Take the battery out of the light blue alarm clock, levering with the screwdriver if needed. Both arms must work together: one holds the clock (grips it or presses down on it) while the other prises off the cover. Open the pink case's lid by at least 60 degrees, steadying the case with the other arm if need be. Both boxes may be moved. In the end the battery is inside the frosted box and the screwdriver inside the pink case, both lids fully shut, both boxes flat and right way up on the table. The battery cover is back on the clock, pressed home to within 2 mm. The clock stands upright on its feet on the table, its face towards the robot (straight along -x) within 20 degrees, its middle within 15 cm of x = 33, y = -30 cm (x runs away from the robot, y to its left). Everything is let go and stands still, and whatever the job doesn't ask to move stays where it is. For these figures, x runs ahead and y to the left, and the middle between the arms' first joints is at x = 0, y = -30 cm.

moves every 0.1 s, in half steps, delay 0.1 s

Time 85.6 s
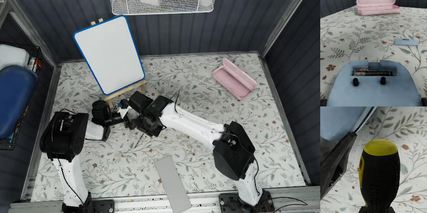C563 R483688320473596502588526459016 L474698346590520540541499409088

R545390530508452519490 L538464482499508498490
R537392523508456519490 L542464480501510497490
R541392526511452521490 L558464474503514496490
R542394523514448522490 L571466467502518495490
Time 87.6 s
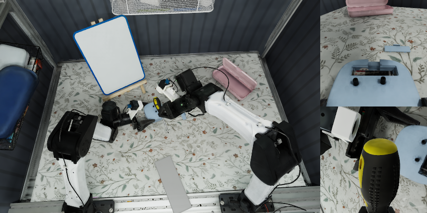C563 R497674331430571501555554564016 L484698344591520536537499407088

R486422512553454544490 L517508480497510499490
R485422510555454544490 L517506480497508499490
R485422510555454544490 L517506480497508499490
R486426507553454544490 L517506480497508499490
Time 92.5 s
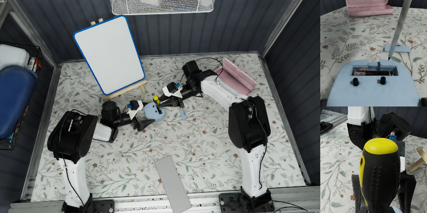C563 R493672341409525468464489593016 L485698344591520536537499407088

R500502491 L517506480497508499490
R499500494 L517506480497508499490
R499500494 L517506480497508499490
R498500496 L517506480497508499490
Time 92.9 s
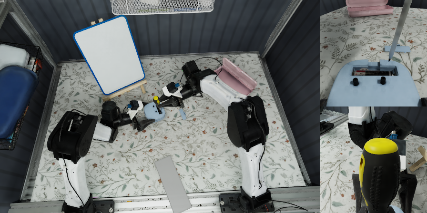C563 R494673341409525467464490593016 L485698344591520536537499407088

R498500496 L517506480497508499490
L517506480497508499490
L517506480497508499490
R501508497 L517510480497508499490
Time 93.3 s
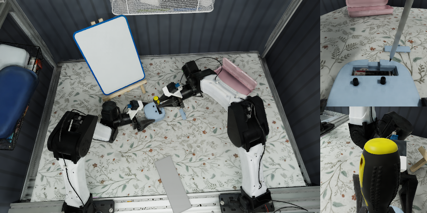C563 R494672340409525467464490593016 L485698344591519536537499407088

R501516497 L516514478496508500490
R503524496499500498490 L516516478494508501490
R503530494 L513520477492508502490
R503534494497500495490 L513522477489508501490
R504536495499500494490 L513524477489506501490
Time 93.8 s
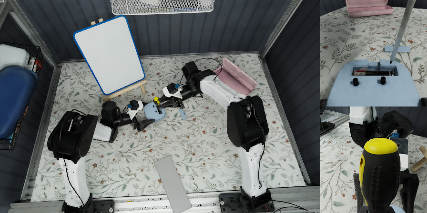C563 R494674340409525466463491593016 L485698344591519536537499407088

R504532498499500494490 L512526476489506501490
R504528498501502493490 L512530476488506502490
R504522495501502493490 L511534474486506503490
R503520494499502494490 L511536474484506504490
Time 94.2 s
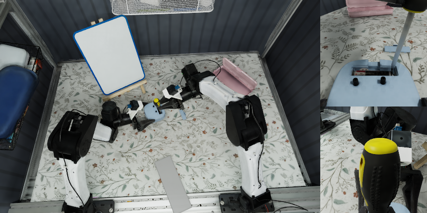C563 R494677340409525466463492593016 L485698344591519536537499407088

R507518487494502492490 L511534474486506503490
R509518479488500490490 L511534474486506503490
R509520479487502489490 L511536474486506503490
R511522478488502486490 L511534474486506503490
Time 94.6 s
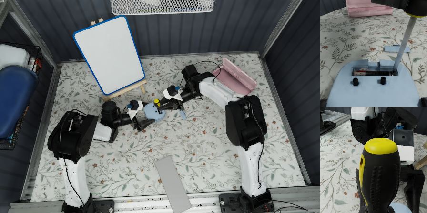C563 R494678339409524465463493593016 L485698344591519536537499407088

R512532485492502484490 L511536474484506504490
R516542487491504478490 L511536474484504504490
R521560489492504472490 L511536474484504504490
R523574488492504468490 L511536474484504504490
R523578488491504466490 L511534474484504504490
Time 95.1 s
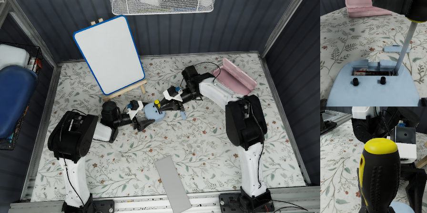C563 R494678339409524466463492592016 L485698344591519536537499407088

R523584488490504464490 L511536474484504504490
R525590487489506463490 L509536475484504504490
R527594488488506461490 L511534474484504504490
R527600488487506459490 L511534474484504504490
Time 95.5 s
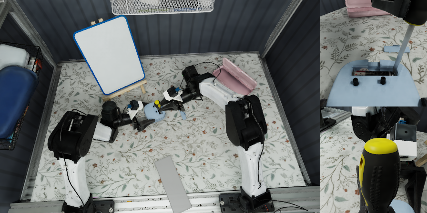C563 R495679339409525466463491592016 L485698344591519536537499407088

R527604488489506458490 L511534474484504504490
R530610489490506455490 L511536474484504504490
R530616489489506454490 L511534474484504504490
R533620489488506452490 L509534475484504504490
R533618489489506454490 L511534474484504504490
R533618489489506454490 L511534474484504504490
R533618489489506454490 L511534474484504504490
R533618489489506454490 L511536474484504504490
R533618489489506454490 L511534474484504504490
R533618489489506454490 L511534474484504504490
R533618489489506454490 L511534474484504504490
R533618489489506454490 L511534474484504504490
R533618489489506454490 L511536474484504504490
R533618489488506452490 L511534474484504504490
R528606490502506461490 L512536471484506504490
R526594489514504470490 L513538468484508504490
R525586487526502477490 L514538466481508503490
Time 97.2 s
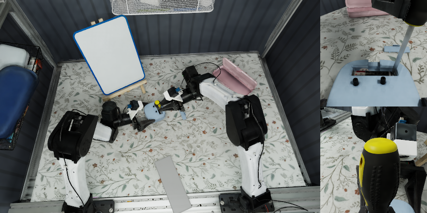C563 R495679339409524467463488592016 L485698344591519536537499407088

R521576489534500482490 L514540463481510503490
R521576489541500483490 L515542460480510504490
R522574491546500485490 L518542457479512502490
R522568491553500488490 L519544454479512502490
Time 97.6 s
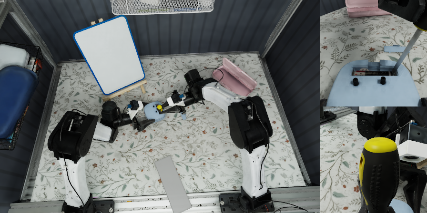C563 R497680336408523468463473589016 L485698344591519536536499407088

R521568493558500490490 L519544451477514503490
R520568494561500491490 L518544452477512503490
R519568497563502491490 L519546454474512502490
R518566500564502493490 L519546454472512503490
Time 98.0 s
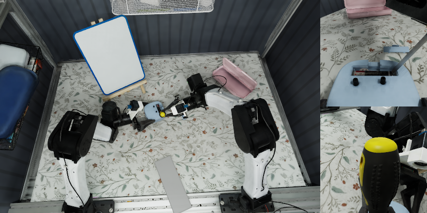C563 R498681332407522471464453581016 L485698344592518535535503406088

R517566502569502493490 L517546455471510502490
R515566508570502495490 L517548455469510501490
R515564510572502496490 L517548455469510501490
R511554512571504497490 L517548455469510501490
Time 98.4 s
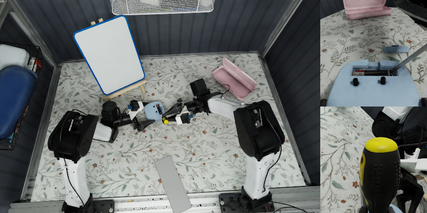C563 R500683329406519472467434568016 L485698344592518535536502407088

R507546517568504496490 L517548455470510502490
R502536521557506492490 L517548455471510502490
R501526527548508493490 L517546455471510502490
R499516528544508493490 L517546455472510503490
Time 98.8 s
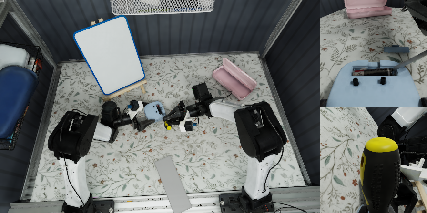C563 R501685327405517472469423557016 L485698344592519536536501407088

R499510528542508494490 L517546455474512502490
R496502527543508495490 L517546455474512502490
R497502529540508495490 L517546455474512502490
R497502529537510494490 L519546454475512504490
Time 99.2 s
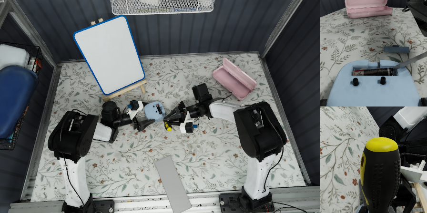C563 R501685327405517472470421554016 L485698344591519536536500407088

R496502531537510492490 L519546454477512503490
R496502531535510493490 L518544452477514503490
R496502531534510491490 L518544452477514503490
R496502531532512492490 L518546452477514503490
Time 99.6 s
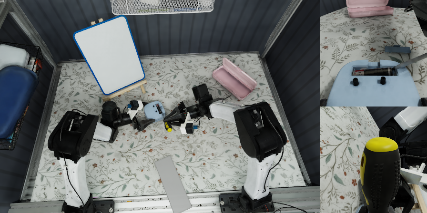C563 R501685327405517472470420552016 L485698344591519536537499407088

R496502531532512492490 L519546451477514503490
R496502531532512492490 L519546451477514503490
R496502531531512490490 L519544451477514503490
R496500531531512490490 L519546451477514503490
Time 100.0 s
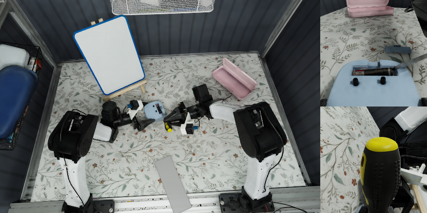C563 R501685327405517472471419551016 L485698344591519536537499407088

R496500531529512491490 L519546451477514503490
R495498525513512486490 L519546449477514503490
R494496519497512481490 L519544451477514503490
R493494513483512477490 L519544451477514503490
R493492508470512473490 L519546449477514503490
R492494511461512469490 L519546449477514503490
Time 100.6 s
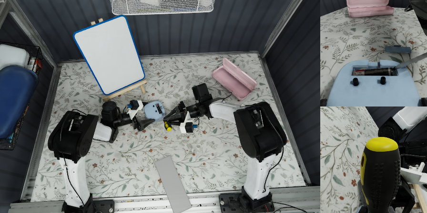C563 R501684327406517472469424557016 L485698344591519536537499407088

R490494512454512468490 L519546449477514503490
R491494516448514466490 L519544451477514503490
R491498516445512468490 L519546449477514503490
R489506517442512467490 L519546449477514503490
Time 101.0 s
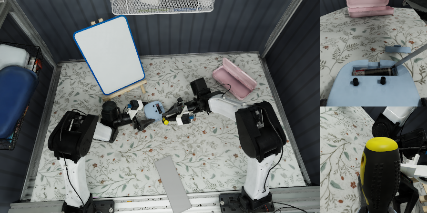C563 R499680331406521472465441572016 L485698344591519536537499407088

R489512517441512466490 L519546449477514503490
R490518519440512464490 L519544449477514503490
R489522522442512463490 L519544449477514503490
R493528522445512464490 L519546449477514503490
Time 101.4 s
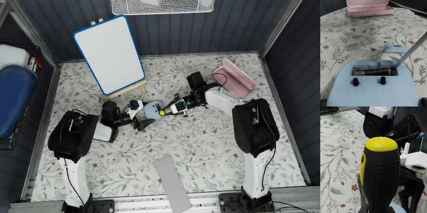C563 R497679336408523469462469587016 L485698344591519536537499407088

R498536517448512462490 L519546449477514503490
R506554508462512461490 L519546449477514503490
R514568501472510460490 L519546449477514503490
R522586495479510457490 L519544451477514503490
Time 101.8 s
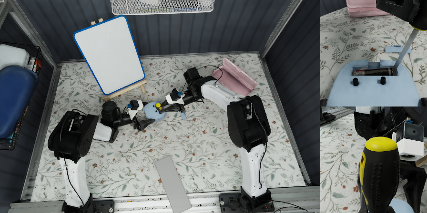C563 R496680338409525468463483591016 L485698344591519536537499407088

R528604492481510451490 L518546452477514503490
R529608491481508451490 L518546452477514503490
R530614489482508449490 L518544452477514503490
R528610490484508452490 L518544452477514503490
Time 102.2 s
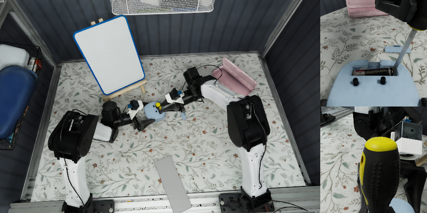C563 R496680339409525467463485592016 L485698344591519536537499407088

R527606488489508454490 L518546452477514503490
R524592490501506463490 L518546452477514503490
R520580491513504473490 L518544452477514503490
R521576489525502478490 L517544450477514503490
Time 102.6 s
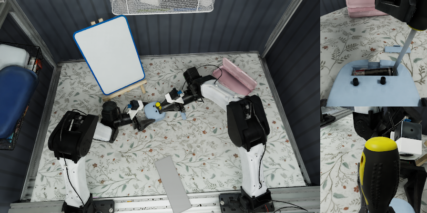C563 R496680338409524468463483591016 L485698344591519536537499407088

R519570490535502484490 L518544452477514503490
R520570487544502486490 L518546452477514503490
R523570488550500487490 L518544452477514503490
R522570491553500488490 L518546452477514503490
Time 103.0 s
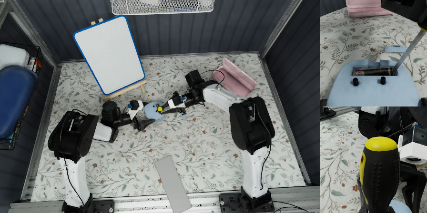C563 R497681335408523470463466587016 L485698344591519536537500407088

R521570493555502489490 L518546452477514503490
R521568493558502490490 L518546452477512503490
R520566496561502491490 L518546452475512504490
R518564500559502492490 L518546452475512504490
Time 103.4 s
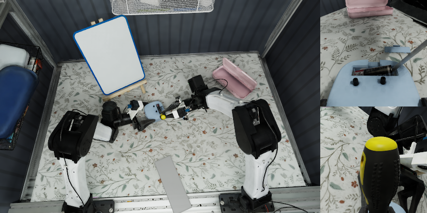C563 R499683332407522472464444575016 L485698344591519536537500407088

R517560502560504493490 L518546452477512503490
R518554504560506493490 L518546452477512503490
R517550507558506494490 L518546452477512503490
R515542510543508491490 L518546452477514503490
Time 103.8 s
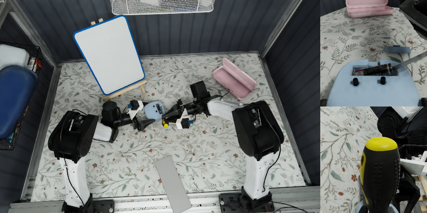C563 R500687330406522475468423555016 L485698344591519536537499407088

R514532513527510486490 L518546452477514503490
R513526516514512484490 L516546453477512503490
R513526516509514484490 L516546453477512503490
R513524516507514483490 L516546453477512503490
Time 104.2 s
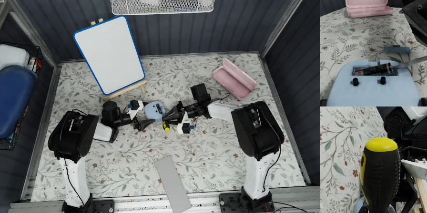C563 R500689329406522476468418548016 L485698344591519536537499407088

R513524516507514483490 L515546451477512503490
R512520514503514485490 L516546453477512503490
R512520514503512485490 L516546453477512503490
R510520515501512486490 L513546452477512503490
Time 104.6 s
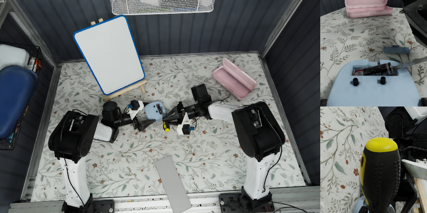C563 R500689329406524477468417546016 L486698344592519535536499407088

R508518516500510487490 L511546453477512503490
R508518516500510487490 L511546453477512503490
R508518516499510489490 L511546453477512503490
R507518517501510488490 L511546453477512503490
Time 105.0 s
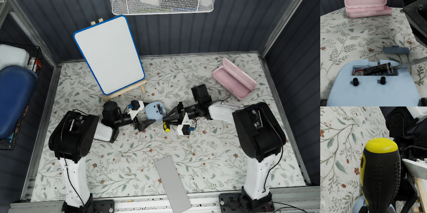C563 R500689329406525478468417546016 L486698344592519535536499407088

R508508507498508492490 L511542456479512502490
R508500498494506494490 L510540459481510503490
R508492489494502497490 L511536460481510503490
R507484483491500500490 L508534464483510502490
R506474477491498505490 L506530468486508503490
R505468470490496507490 L505528470488508502490
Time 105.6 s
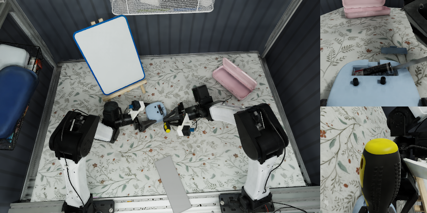C563 R501689328406526479467418547016 L487698343592519533534499406088

R505458466491494509490 L503524476488506502490
R505448463492492511490 L500522479489504501490
R507434467491496509490 L501518481492504502490
R511422474491498509490 L501516484492504502490
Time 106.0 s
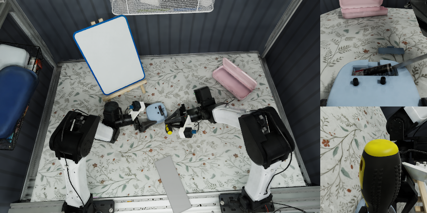C563 R503686324406527479466420550016 L487698342593519533533499406088

R521418493492510506490 L501514486494504501490
R531420511493518504490 L502510487496502500490
R539434522490528498490 L502508487
R542444532489534497490 L502506490498502501490
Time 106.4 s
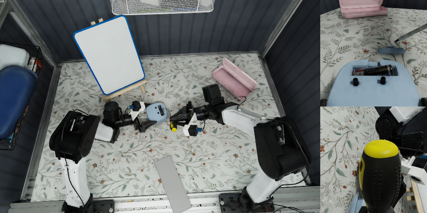C563 R510676326405529490471423557016 L487698342593519533533499406088

R546454539490538494490 L502506490
R546460544490540494490 L502506490
R545462546492540493490 L502506490
R545464546494542492490 L502506490
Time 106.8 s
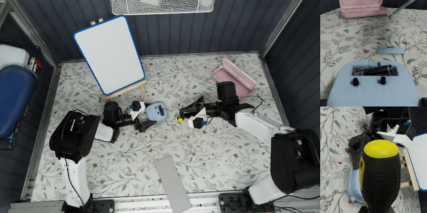C563 R520673334408538512480430569016 L487698342593519533533499406088

R545468546494542492490 L502506490
R546470548494542492490 L502506490
R546474548493542490490 L502506490
R548478547493542490490 L502506490
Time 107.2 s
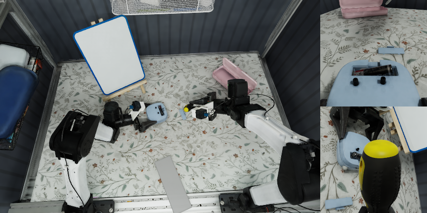C563 R530672342418547533493435576016 L487698342593519533533499406088

R547476550493542490490 L502506490
R547472554495542491490 L502506490
R547470559499542489490 L502506490
R547466563502542490490 L502506490
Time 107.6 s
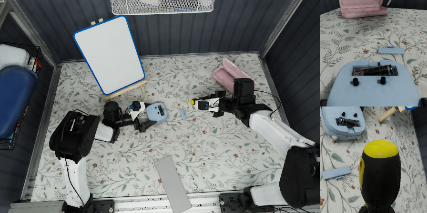C563 R541676348434559547508443582016 L487698342593519533533499406088

R547468563502544490490 L502506490
R548470565502544490490 L502506490
R547478568501544488490 L502506490
R548486570501544488490 L502506490
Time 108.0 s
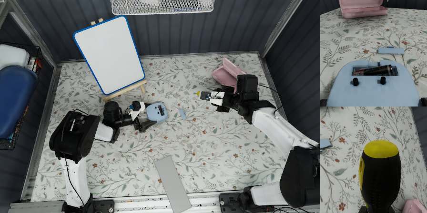C563 R551675355454566559523444580016 L487698342593519533533499406088

R549498571498544488490 L502506490
R550506569496546488490 L502506490
R550506569496546488490 L502506490
R551506570498546488490 L502506490
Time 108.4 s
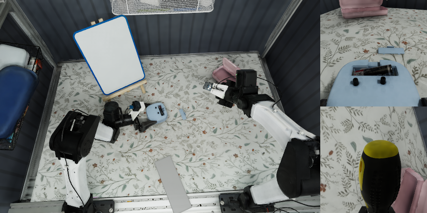C563 R561679363478574563537446576016 L487698342593519533533499406088

R552506572500546487490 L502506490
R552512572500546487490 L502506490
R547514568501544488490 L502506490
R540512563502538490490 L502506490
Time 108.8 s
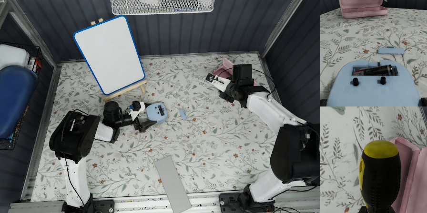C563 R572685371503579562550445568016 L487698342593519533533499406088

R530508557503532494490 L502506490
R510496545505518497490 L502506490
R504496541506514499490 L502506490
R499496541507512501490 L502506490
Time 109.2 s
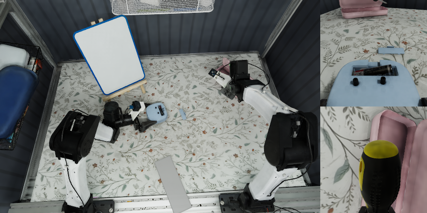C563 R578688374517580557556444561016 L487698342593519533533499406088

R498500544507510501490 L502506490
R495502541507508501490 L502506490
R493500538508506503490 L502506490
R491496539508504503490 L502506490
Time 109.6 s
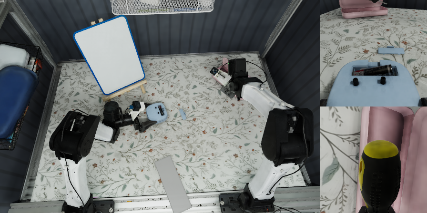C563 R581690376524580555559443558016 L487698342593519533533499406088

R490494541508504503490 L502506490
R491496543508504503490 L502506490
R487496539508502503490 L502506490
R484494533509498504490 L502506490
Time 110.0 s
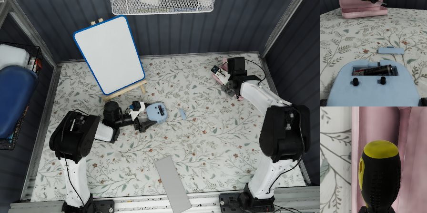C563 R583691378528580553561443555016 L487698342593519533533499406088

R480492531509496504490 L502506490
R478490532510494506490 L502506490
R476490531510494506490 L502506490
R476490531510494506490 L502506490
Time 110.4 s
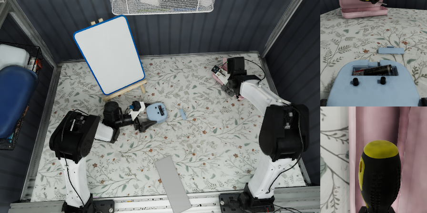C563 R584691378529580553561442554016 L487698342593519533533499406088

R476490528510494506490 L502506490
R481492524507494505490 L502506490
R484494517507496505490 L502506490
R488496511505496504490 L502506490
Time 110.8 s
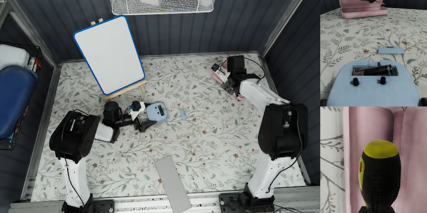C563 R583690381528579555562442553016 L487698342593519533533499406088

R491498505 L502506490
R494500501 L502506490
R495502498 L502506490
R496502497 L502506490
